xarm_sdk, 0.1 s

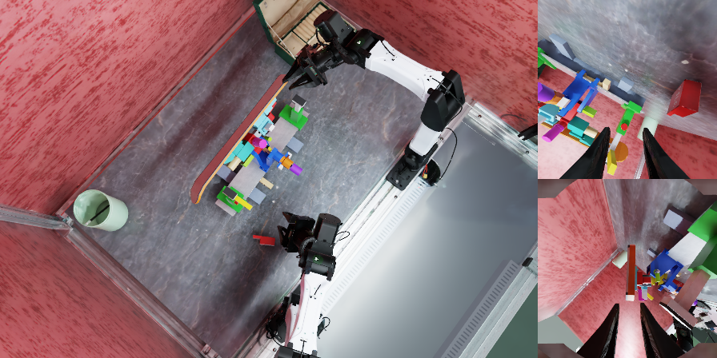R 421 -166 249, 36 81 -47, -74 -5 -67, 25. L 192 129 121, 73 -9 -68, -32 83 -45, 39. Camera 149 255 1323, 13 -16 -98, -77 -64 0
right.set_servo_cartesian([421.0, -165.8, 248.5, -125.0, 35.5, -46.4])
right.set_gripper_position(232)
left.set_servo_cartesian([191.6, 128.7, 121.3, -146.2, 35.6, -137.8])
left.set_gripper_position(371)

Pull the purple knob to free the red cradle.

right.set_servo_cartesian([424.3, -164.5, 244.9, -125.1, 35.1, -46.4])
right.set_gripper_position(229)
left.set_servo_cartesian([204.4, 86.3, 140.4, -128.3, 33.0, -129.7])
left.set_gripper_position(381)
